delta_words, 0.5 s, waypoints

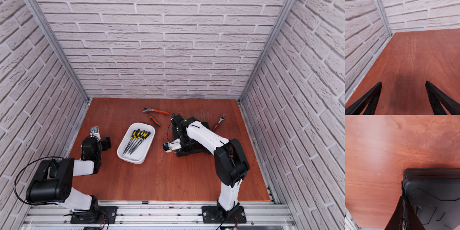R 79 823 398, 1 100 -1, -15 1 99, 0. L -419 832 477, -30 42 85, 95 17 25, 85. Camera 901, 1 79 62, 100 -2 0

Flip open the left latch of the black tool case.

R left 3 down 7 away 5 tipaway 1 L right 0
